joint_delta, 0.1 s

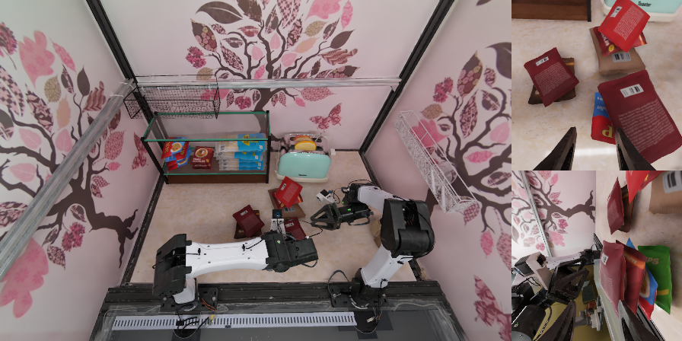R joints -4 101 59 -88 -73 -41, 222 -160 160, -12 97 -23, 2 -23 -97, 47. L joints -79 96 78 -59 -40 -74, 166 -12 162, 66 -5 -75, -3 -100 4, 42. Camera -123 61 883, 64 0 -77, -2 -100 -1

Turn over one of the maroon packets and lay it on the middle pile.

R500500500500500500501 L499501495491497500501
